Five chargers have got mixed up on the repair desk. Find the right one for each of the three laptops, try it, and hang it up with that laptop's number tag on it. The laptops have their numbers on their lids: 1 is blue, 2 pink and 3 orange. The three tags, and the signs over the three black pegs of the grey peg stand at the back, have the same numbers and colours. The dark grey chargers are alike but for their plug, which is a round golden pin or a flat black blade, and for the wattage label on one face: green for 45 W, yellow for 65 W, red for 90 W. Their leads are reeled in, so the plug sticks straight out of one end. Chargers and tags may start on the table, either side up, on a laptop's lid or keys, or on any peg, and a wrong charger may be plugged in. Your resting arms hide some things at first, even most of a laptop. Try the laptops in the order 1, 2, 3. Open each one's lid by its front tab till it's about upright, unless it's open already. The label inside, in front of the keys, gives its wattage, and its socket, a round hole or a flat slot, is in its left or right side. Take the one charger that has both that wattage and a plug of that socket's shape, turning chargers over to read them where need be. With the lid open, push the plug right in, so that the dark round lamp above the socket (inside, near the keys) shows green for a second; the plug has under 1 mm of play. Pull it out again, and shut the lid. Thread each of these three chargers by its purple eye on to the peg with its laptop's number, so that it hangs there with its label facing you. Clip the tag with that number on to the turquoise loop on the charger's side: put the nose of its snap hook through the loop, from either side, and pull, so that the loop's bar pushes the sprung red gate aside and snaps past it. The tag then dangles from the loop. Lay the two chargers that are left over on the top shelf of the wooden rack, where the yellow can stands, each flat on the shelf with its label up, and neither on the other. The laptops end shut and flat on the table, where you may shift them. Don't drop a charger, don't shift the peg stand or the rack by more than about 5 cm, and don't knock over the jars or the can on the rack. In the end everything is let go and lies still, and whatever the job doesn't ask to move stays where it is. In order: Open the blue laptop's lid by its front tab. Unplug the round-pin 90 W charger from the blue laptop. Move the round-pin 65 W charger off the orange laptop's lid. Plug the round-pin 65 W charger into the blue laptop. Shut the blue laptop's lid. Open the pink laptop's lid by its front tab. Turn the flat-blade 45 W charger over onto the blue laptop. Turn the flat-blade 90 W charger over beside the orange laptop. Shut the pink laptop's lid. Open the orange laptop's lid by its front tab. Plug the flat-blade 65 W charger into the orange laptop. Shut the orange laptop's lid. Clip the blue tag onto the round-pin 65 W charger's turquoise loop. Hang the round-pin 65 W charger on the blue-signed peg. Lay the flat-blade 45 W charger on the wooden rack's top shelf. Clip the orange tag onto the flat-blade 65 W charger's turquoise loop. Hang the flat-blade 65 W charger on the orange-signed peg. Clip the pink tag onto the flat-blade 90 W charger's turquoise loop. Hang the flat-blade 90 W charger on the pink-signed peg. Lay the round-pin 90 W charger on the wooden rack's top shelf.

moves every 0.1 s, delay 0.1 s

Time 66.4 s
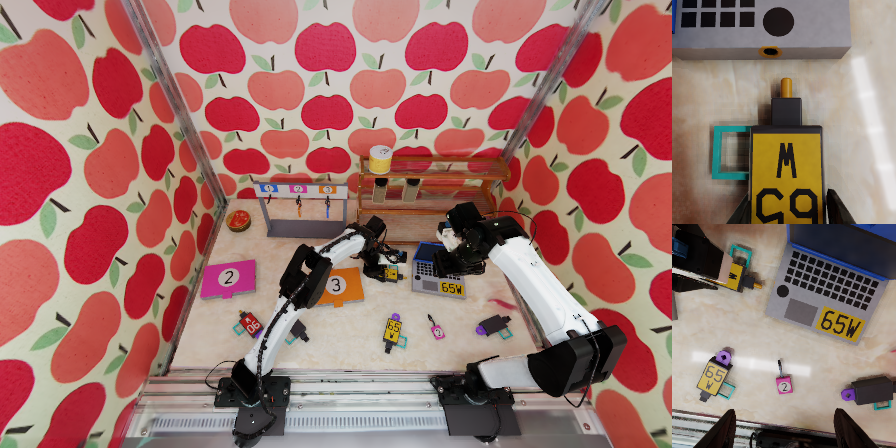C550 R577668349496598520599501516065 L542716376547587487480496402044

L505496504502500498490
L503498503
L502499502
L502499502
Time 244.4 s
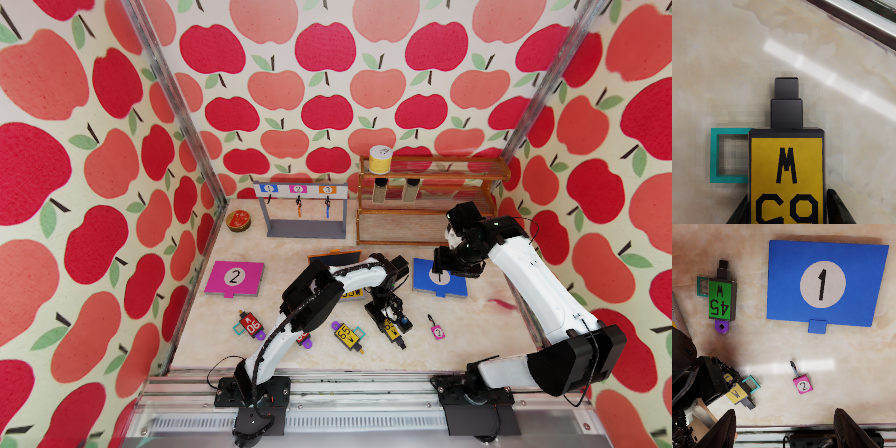C550 R577668349495598520599507490065 L541717329520589460413497450044

L472450509501489499490
L462454514502485498490
L456465514502482498490
L472476512502487498490
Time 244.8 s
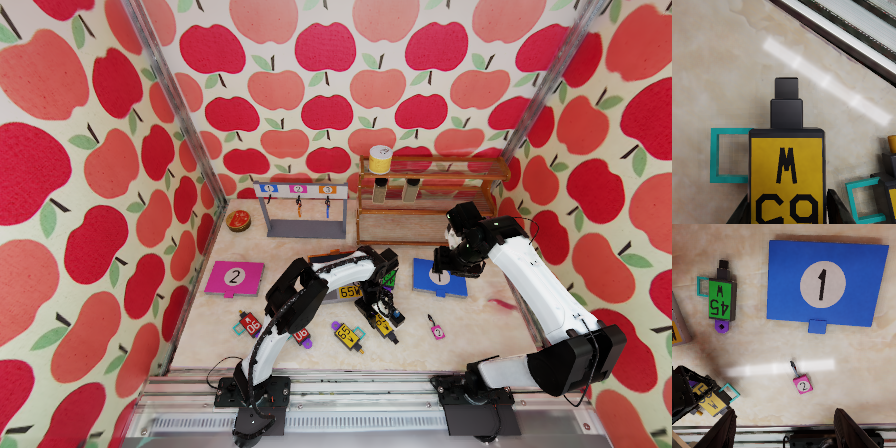C550 R577668349495598520599507490065 L531708330523589461418496442044

L477480513503487497490
L477479516504486496490
L466478516504483497490
L476476517505487496490
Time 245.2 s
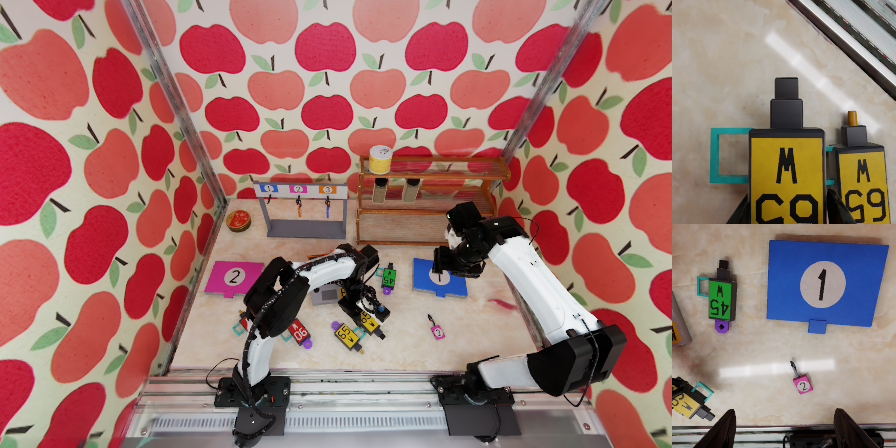C550 R577668349495598520599507490065 L520706331526589463427493432044

L477477518505487495490
L474481517505486496490
L463484516504483497490
L474483516504487497490
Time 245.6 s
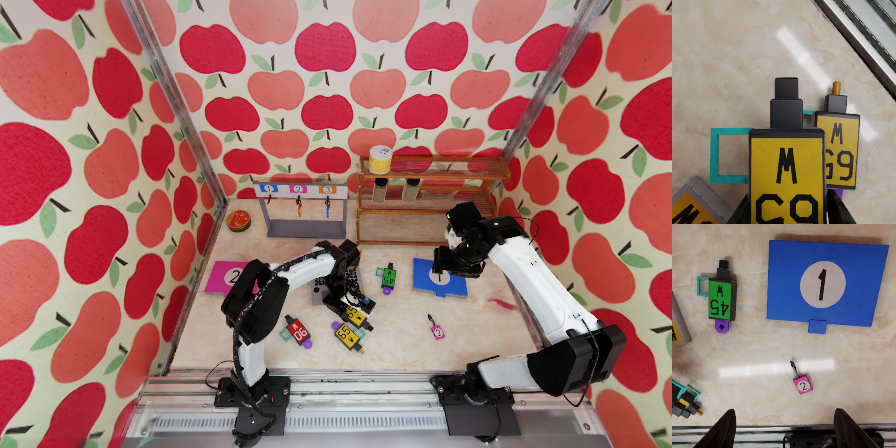C550 R577668349495598520599507490065 L509703334531589468438493422044

L476484516505488497490
L473487516505487497490
L463489515504484498490
L473487515505487497490
